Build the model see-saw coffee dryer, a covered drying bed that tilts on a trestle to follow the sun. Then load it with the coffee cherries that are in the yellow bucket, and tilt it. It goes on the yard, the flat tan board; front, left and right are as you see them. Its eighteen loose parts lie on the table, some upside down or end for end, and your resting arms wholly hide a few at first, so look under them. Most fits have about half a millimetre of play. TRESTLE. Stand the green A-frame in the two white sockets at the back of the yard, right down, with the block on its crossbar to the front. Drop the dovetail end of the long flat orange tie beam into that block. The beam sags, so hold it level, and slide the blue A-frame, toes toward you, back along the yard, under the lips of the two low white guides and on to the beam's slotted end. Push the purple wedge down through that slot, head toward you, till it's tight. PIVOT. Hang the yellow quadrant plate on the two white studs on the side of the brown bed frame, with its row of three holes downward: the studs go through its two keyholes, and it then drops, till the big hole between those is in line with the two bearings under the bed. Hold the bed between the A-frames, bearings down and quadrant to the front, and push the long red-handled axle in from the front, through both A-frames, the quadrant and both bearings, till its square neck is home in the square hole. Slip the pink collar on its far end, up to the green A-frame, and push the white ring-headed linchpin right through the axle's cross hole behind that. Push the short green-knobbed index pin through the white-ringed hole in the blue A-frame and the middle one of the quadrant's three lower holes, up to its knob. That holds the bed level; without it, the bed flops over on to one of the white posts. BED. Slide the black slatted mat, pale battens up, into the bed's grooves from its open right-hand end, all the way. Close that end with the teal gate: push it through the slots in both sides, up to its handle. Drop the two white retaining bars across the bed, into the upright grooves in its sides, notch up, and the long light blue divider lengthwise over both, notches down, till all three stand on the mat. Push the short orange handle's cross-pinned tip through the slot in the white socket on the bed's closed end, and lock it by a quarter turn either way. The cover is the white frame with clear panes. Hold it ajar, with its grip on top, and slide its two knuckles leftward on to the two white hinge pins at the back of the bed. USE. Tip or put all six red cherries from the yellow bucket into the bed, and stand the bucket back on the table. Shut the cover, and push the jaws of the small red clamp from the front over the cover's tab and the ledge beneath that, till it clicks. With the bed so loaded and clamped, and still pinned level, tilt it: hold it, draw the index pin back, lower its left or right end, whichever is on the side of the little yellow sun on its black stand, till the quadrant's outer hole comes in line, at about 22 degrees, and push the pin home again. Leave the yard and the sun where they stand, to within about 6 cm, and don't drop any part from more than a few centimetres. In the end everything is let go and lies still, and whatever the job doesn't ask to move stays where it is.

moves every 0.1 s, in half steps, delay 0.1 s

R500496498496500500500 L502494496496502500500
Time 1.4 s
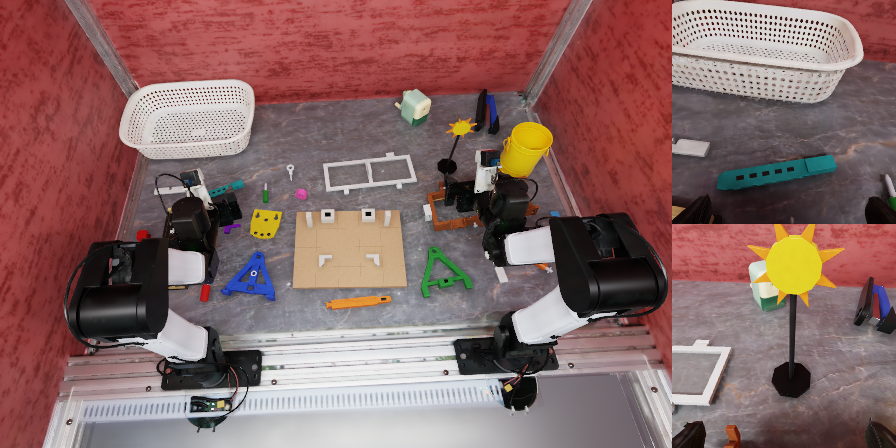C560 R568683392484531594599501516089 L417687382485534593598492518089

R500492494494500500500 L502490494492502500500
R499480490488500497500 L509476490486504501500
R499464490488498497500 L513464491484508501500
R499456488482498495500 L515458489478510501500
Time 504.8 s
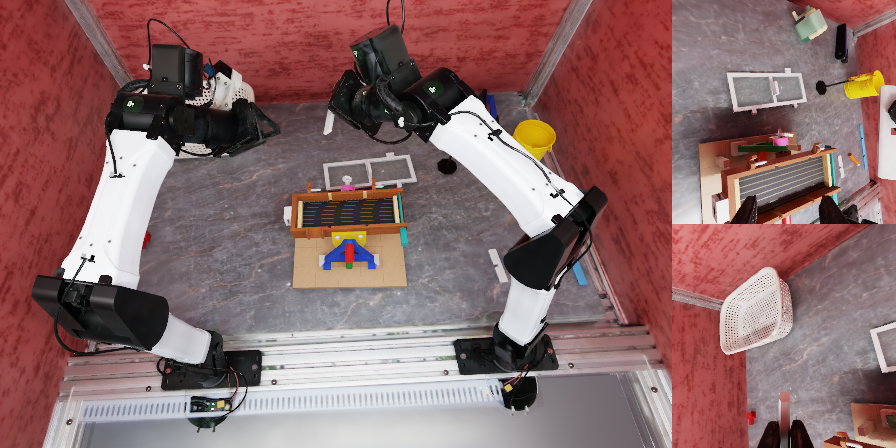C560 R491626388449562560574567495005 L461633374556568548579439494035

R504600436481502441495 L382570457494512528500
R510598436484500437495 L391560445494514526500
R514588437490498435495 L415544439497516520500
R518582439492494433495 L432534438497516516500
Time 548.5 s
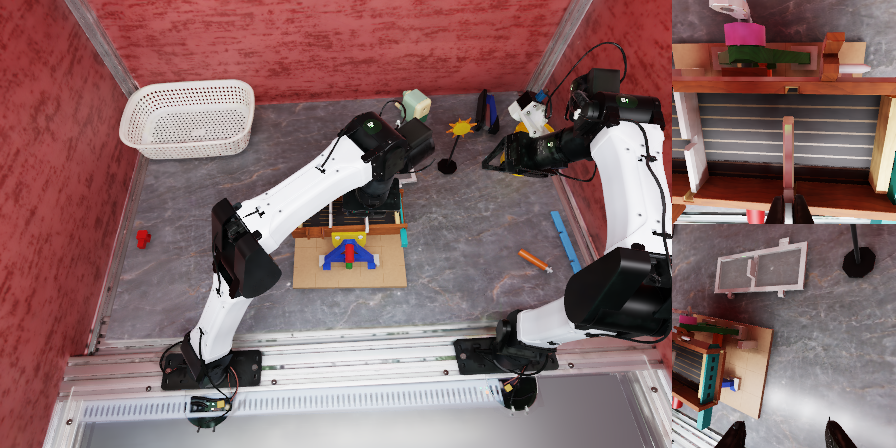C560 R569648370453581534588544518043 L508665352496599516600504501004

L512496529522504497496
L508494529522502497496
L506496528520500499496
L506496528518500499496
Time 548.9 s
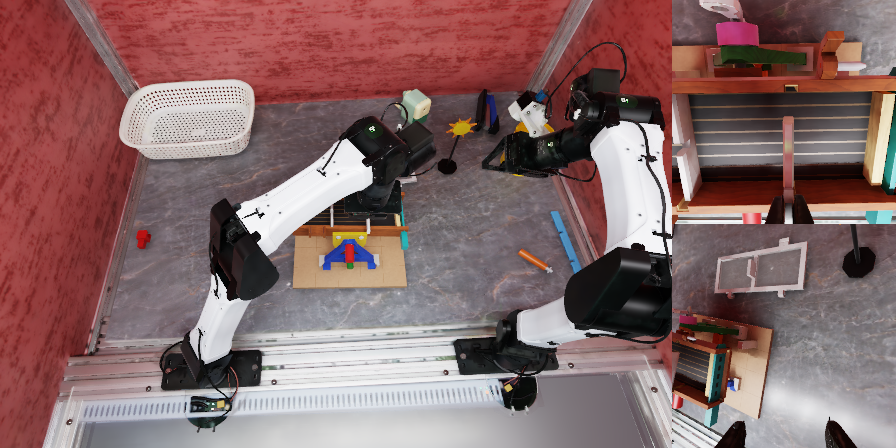C560 R569648370453581534588544518043 L508666352497598518600503500004

L504496528516500499496
L502496528516500501496
L504496528516500501496
L504496526516500501496
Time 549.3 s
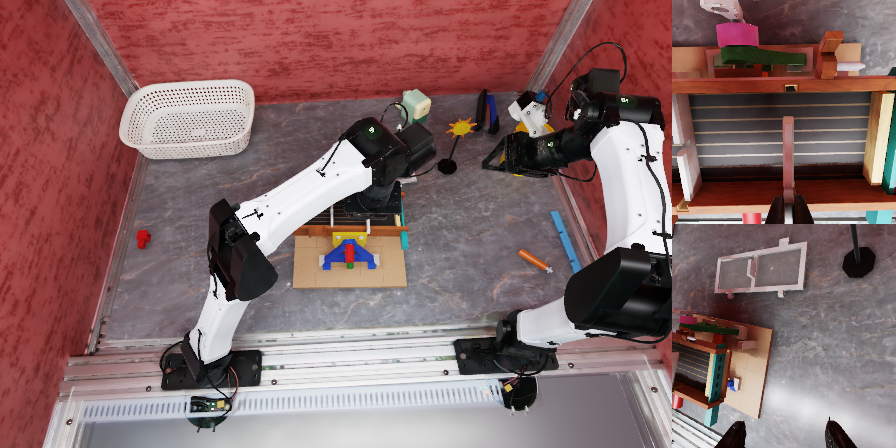C560 R569648370453581534588544518043 L508666352497598519600503500004

L504496528516500501496
L504496528516500501496
L502496528516500501496
L502492526516500501496
L502486526516500501496
L502484528516500501496
L504480532516500499496
L504476534516500499496
L506476536516500499496
L506476534516500499496
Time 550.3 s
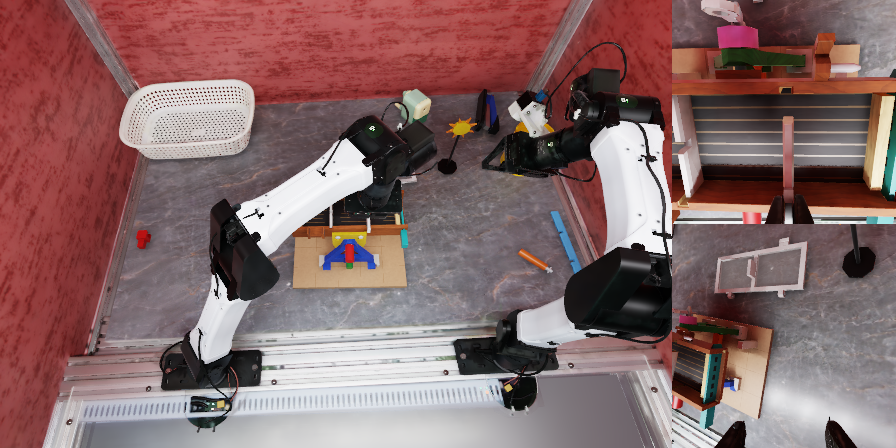C560 R569648370453581534588544518043 L509665352497598519600503500004

L504476532516500499496
L500480530514500499496
L500480530516500499496
L500482530516500499496
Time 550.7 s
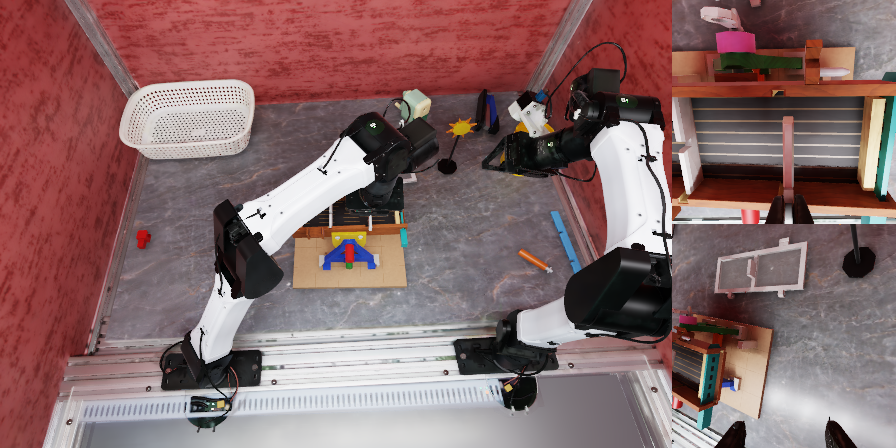C560 R569648370453581534588544518043 L509664352497598519600503500004

L502484530516500499496
L502484530516500499496
L502482530516500499496
L502486528514500499496
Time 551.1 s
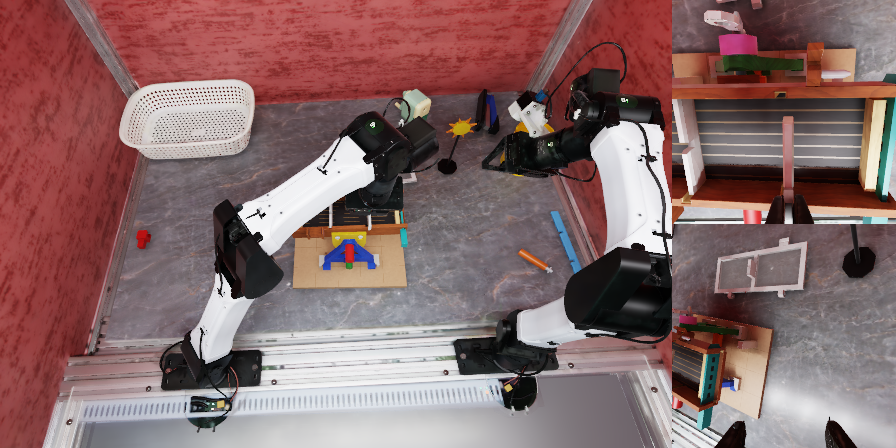C560 R569648370453581534588544518043 L509664353497598521600503499004

L503490522510500499496
L503498512
L504500506
L504500502
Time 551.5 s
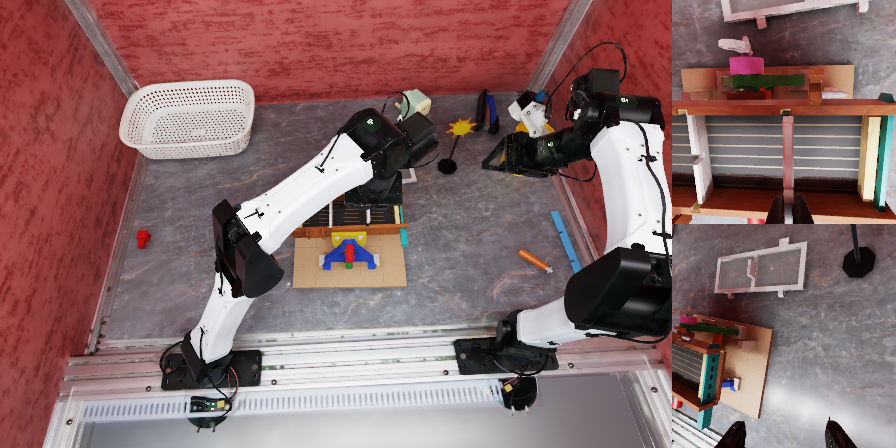C560 R569648370453581534588544518043 L509662356496597525600504500004

hold
hold
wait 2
L498502496500498494496
L496506496501498486496
